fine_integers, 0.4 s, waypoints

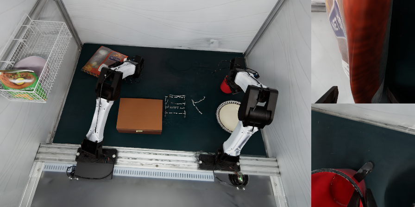R 421 -434 79, 28 -47 -84, -94 -31 -15, 9. L 526 312 39, 33 87 -36, -13 -33 -93, 67. Camera -158 10 927, 46 2 -89, 6 -100 1
42055,-43361,7950,22523,-17035,7836,885,52560,31203,3901,-19113,3496,-2411,6689

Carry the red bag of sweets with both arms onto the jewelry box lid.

42057,-43275,7410,22491,-16831,7556,0,52540,31778,3934,-19394,3670,-2298,6744
